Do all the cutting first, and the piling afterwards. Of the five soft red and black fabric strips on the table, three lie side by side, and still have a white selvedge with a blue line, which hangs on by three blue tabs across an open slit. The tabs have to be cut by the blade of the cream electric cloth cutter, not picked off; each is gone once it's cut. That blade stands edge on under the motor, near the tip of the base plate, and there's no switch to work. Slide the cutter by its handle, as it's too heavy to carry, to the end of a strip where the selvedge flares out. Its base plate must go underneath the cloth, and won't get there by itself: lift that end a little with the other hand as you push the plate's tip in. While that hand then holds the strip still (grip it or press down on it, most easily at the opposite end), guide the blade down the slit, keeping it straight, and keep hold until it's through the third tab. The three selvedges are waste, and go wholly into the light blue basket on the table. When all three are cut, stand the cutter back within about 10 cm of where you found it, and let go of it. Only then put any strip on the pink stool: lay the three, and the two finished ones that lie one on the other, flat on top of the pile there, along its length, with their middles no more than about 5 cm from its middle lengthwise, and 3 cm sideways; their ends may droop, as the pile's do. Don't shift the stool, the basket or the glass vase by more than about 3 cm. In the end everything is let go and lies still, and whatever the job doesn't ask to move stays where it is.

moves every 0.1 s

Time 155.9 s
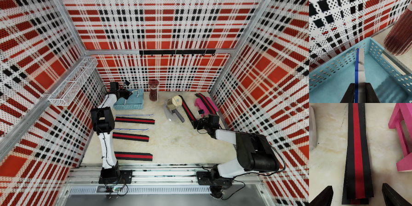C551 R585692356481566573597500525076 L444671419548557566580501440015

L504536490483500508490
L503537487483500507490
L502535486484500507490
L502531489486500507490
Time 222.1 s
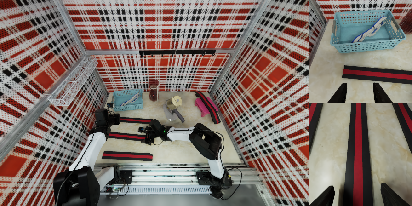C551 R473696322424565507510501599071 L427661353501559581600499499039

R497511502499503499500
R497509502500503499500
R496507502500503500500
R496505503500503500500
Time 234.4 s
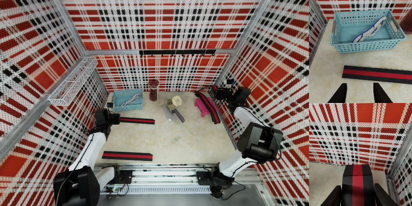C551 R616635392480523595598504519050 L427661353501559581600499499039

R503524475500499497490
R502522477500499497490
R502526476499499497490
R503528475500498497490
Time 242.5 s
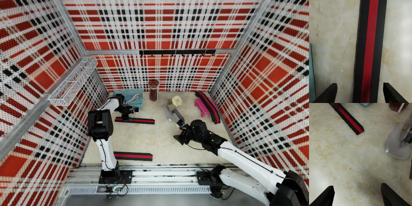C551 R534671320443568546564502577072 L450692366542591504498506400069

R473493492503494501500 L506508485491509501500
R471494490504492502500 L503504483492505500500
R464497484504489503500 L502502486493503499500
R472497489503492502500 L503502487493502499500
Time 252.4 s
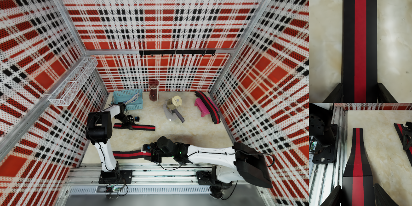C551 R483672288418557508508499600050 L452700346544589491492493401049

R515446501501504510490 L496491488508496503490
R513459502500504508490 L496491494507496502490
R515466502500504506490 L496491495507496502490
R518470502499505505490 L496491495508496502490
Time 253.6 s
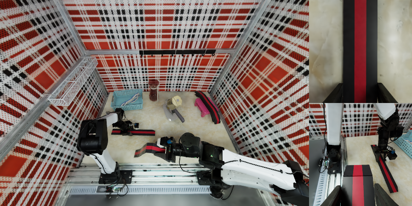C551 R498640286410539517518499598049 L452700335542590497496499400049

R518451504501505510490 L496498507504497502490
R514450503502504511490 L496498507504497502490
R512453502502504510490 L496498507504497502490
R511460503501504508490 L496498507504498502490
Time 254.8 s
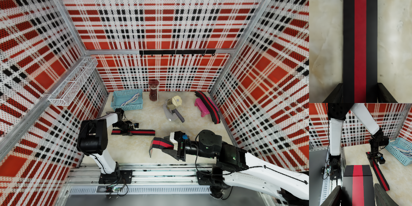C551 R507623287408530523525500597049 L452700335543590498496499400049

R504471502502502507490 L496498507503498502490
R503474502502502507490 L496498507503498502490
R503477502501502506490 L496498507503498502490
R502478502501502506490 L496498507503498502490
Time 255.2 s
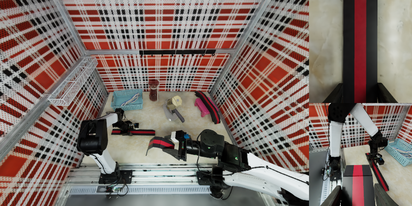C551 R507622287408530524525500597049 L452700335543590498496499400049

R502478502502501506490 L496498507503498502490
R501477502502501506490 L496498507503498502490
R501480502502501506490 L496498507504498502490
R501486501501501505490 L496498507504498502490
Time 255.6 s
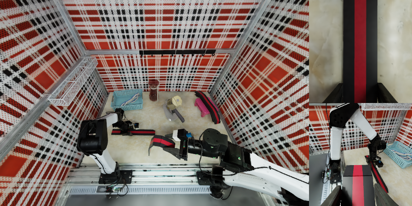C551 R508618287407526525526500597049 L452700335543590498497499400049

R500493501 L496498506503499502490
R499496501 L496498506503499502490
R498499501 L496498505503499502490
R499499501 L497498505503499501490
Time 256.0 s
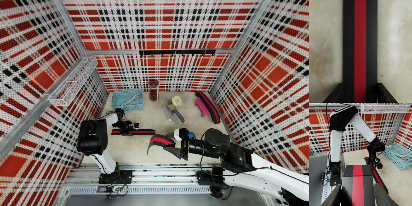C551 R508616287406524526527501596049 L452700335542591499498500400049

L498498504
R499502500 L498498504
R499502500 L499498503
R499503500 L500498503
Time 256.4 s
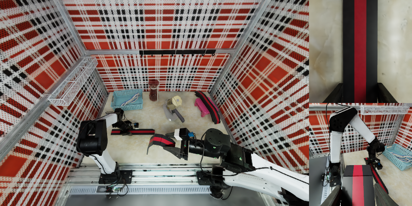C551 R508616287406523526527500596049 L451700336541591500499500400049

R499503500 L500498502
R499503500 L501498502
R499503500 L501499501
R500502500 L502499501
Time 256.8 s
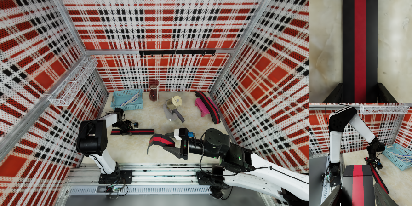C551 R508616287406523526527501596049 L451700336541591501499501400049

R500502500 L502499500
L502499500
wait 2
L502499499
hold
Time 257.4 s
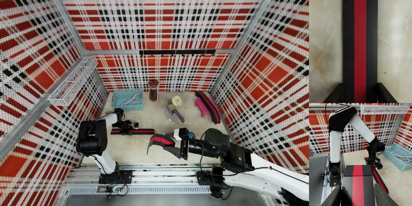C551 R508616287406523526527501596049 L451700336541591501498502400049

R513494504500504499490 L501499499499500499522
R525486509500509499490 L502499499499500499522
R536479512500513499490 L501499499499500499515
R531478509501511500490 L501500497
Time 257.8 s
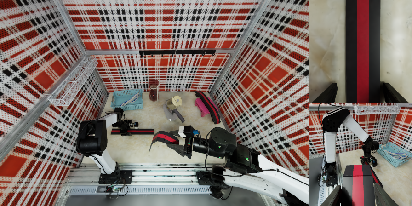C551 R514612290409523533534500594049 L451700337541591503498504400069

R539475511500514500490 L501486497
R547476516499517498490 L501472497
R558472521498522497490 L498459501500494498500
R564467520499523498490 L495453505503489497500
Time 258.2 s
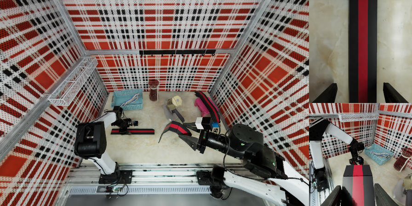C551 R528601296416520550551499586049 L450693338541591505500505400069

R558475516498520497490 L494463503502485495500
R550485514497517496490 L495475502500483493500
R541492511496514495490 L496484503500483493500
R524501505495507495490 L498491502499487494500
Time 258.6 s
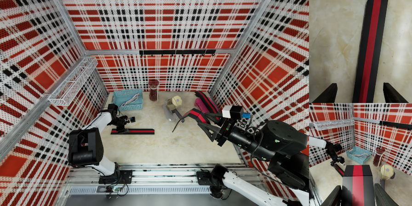C551 R546591302431517570571500570049 L447685339543589514515508401069

R523500504496504496490 L498492503501487494500
R525498508497504496490 L498492505502485493500
R532494513498507497490 L496490506503483493500
R518494503 L497491507503487494500
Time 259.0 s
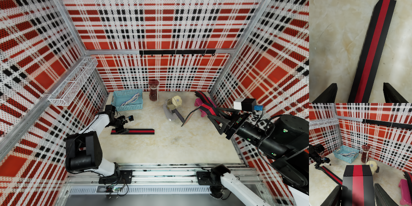C551 R559588309444519581582500557049 L445683339544588520528508404069

R513496501499497498490 L497490509504487494500
R514498504498497498490 L497491509504486494500
R524496512498501499490 L495490509504484493500
R513498507 L497491509504487494500
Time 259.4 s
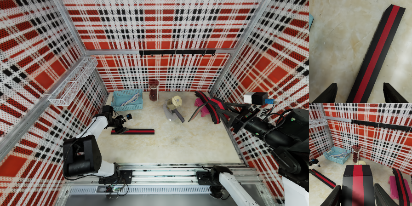C551 R569586314452520586587499549049 L444681340544585528540509409069

R510501507499495500490 L496490511505486494500
R511501509499496500490 L496491510505486494500
R521499515500500500490 L494489511505484493500
R514499512 L496490511505487494500
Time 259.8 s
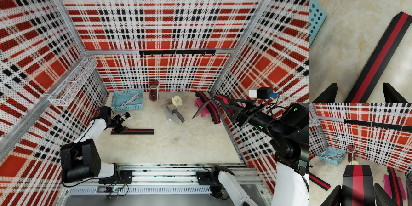C551 R577586319456521587589500545049 L442679341543583536552510415069

R514502515500498499490 L496489511505487494500
R516501517502499499490 L495490511505486494500
R522500522503502499490 L493488511506483494500
R515499517503500499490 L494489511505487495500
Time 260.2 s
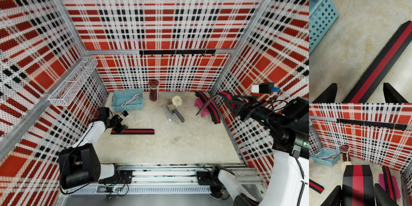C551 R584587326459521589591501541049 L441677343541580544563510423069

R516503520502500499490 L494489512506486495500
R520506523501501500490 L492489513506485495500
R526508528501503500490 L491489513506483495500
R518507521 L491489512506486496500
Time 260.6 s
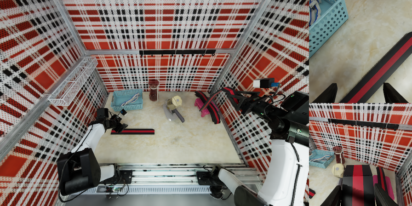C551 R592589335463521591593501537049 L440674344539577551572509432069

R519507521501502500490 L490489513506486496500
R521506523501503500490 L488489513506484496500
R528508529501504500490 L487488513506482496500
R522509523499503501490 L489489512506485498500
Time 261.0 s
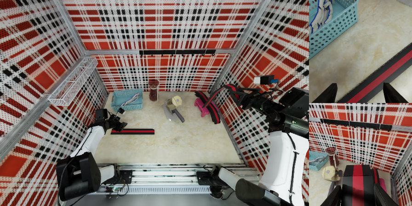C551 R600591342466520592594499534049 L438672345535573558581507442069

R523509524499504501490 L488488513506485498500
R523506525500505501490 L487488514506484497500
R528505530501506501490 L487488514507482497500
R523504523501505501490 L489489513506485498500
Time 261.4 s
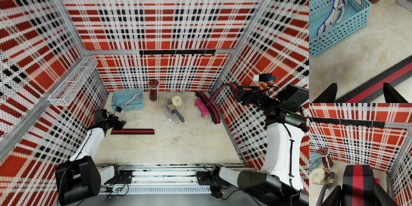C551 R608595351471520593595501530049 L435670347529571564588506453069

R520502526501505500490 L488488513507485498500
R517498528502504499490 L487486514507484497500
R519498536503504499490 L487485514508482497500
R514499528502504500490 L489486513507485498500
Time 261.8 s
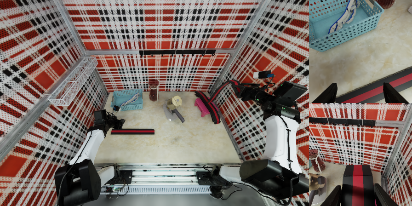C551 R616597360476520595597501524049 L433668348522569569594504466069

R507500530502503500490 L489486513508485498500
R502497534503502499490 L488486513508484497500
R502496542504502499490 L487485513508482497500
R502497533 L490485513508486498500
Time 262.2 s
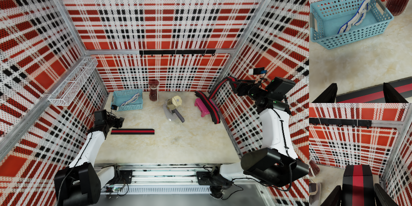C551 R618599371478519596598501522049 L431667349515566573598502478069

R499500533 L489484514508485498500
R495497534 L488484513508484497500
R491495542503500499490 L487483513509482497500
R493497532 L489484512509485498500
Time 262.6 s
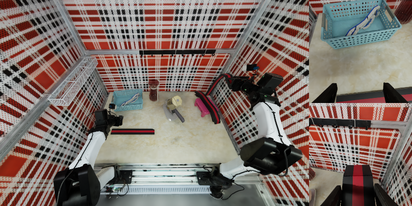C551 R617601382478519596598501522049 L429665351508564577600499491069

R493500533 L491486510508489499500
R492500535502501500490 L493488509506493500500
R489498542503501500490 L494490508506495500500
R490500532 L496490508506497501500
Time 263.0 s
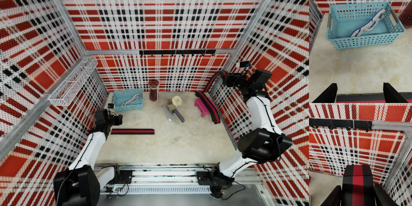C551 R615603393479518596598500522049 L428664352504563578600498496069

R491503532 L496490508506497501500
R492502535 L497491507505498501500
R490501541503500500490 L498494505504498501500
R491518528 L499496503
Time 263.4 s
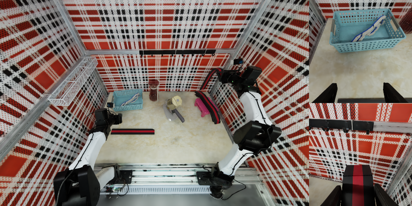C551 R614605404479516596598500522049 L427662353502559581600499498069

R494533510
R498530500
R499526490500501500490
R499512482504500498490
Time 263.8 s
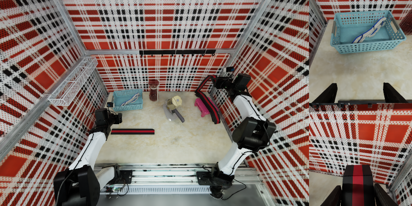C551 R613622406479522595598504521049 L427661354502558581600499499069

R498501482505500498490
R500501478505500497490
R503504475505499497490
R502504476504499497490
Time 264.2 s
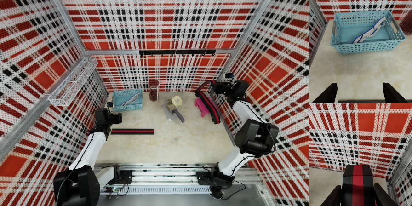C551 R614629399480523595598504519049 L427661354502558581600499499069

R503508475503498497490
R501509474503498496490
R499507476502497496490
R500509474502497496490
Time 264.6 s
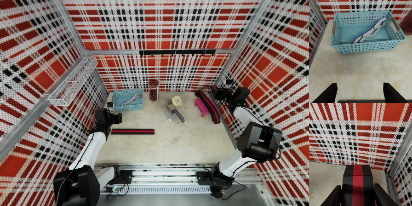C551 R616636392481524595598504519049 L427661354502558581600499499069

R500511473502497496490
R500510475502497496490
R500513475501497497490
R501515474501497496490
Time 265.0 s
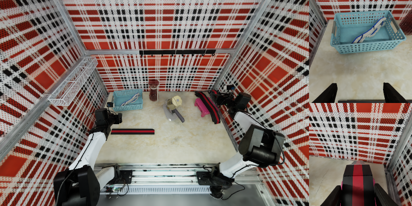C551 R617643385481526595598504519049 L427661354502558581600499499069

R499513477501497497490
R500515475501497497490
R500517474501497496490
R499513477501497497490
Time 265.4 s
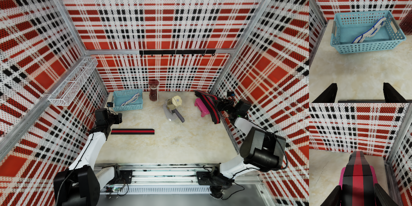C551 R619651377481528594598504518049 L427661354502558581600499499069

R500516476500497497490
R500519476500496496490
R499517478500497497490
R499519478499497497490
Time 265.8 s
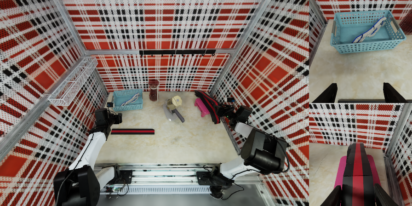C551 R621659371482530594598503518049 L427661354502559581600499499069

R498518479499496497490
R498518479499496497490
R497512484499496497490
R496510487499496498490
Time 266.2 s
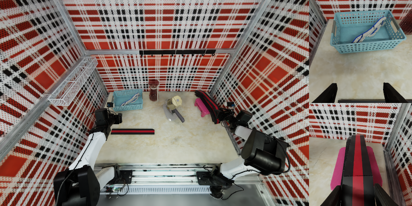C551 R622664366482532593598502518049 L427661354502559581600499499069

R495509488499496498490
R495512487498497499490
R495512487498497499490
R495510488498497499490
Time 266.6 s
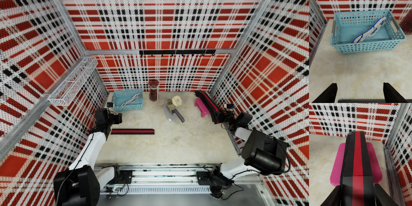C551 R622668364482534592598501518049 L427661354502559581600499499069

R495509489499497499490
R495509490498497499490
R495509490498497499490
R495508491498497500490
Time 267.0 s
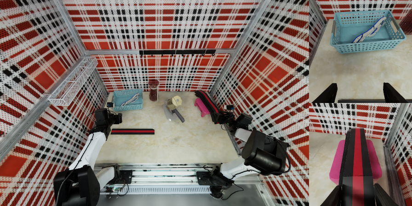C551 R623669362483535592598500519049 L427661354502559581600499499069

R495507492498497500490
R494505493499497500490
R494504494499497500490
R493504494499497501490
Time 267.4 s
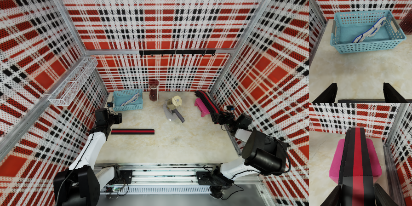C551 R623670361483535592598500519049 L427661354502559581600499499069

R494504494499497501490
R494503495499497501490
R495501497
R496501498
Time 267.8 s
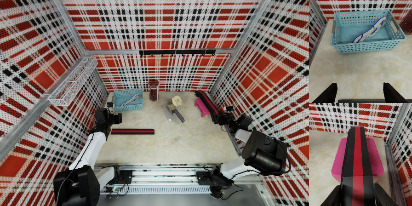C551 R622670360481535592598500521049 L427661354502559581600499499069

R497502498
R498503499
R499502499
hold
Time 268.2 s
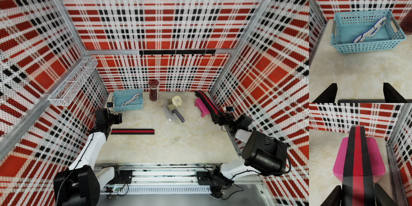C551 R621671360480535591598500521049 L427661354502559581600499499069

hold
hold
hold
R500500501500500500524
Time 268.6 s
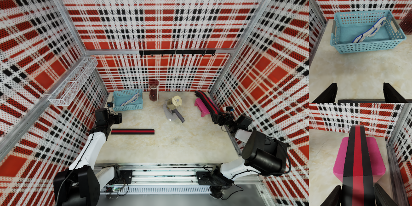C551 R621671360480535591598501521052 L427661354502559581600499499069

R500500501500500500524
R500500501500500500517
hold
hold
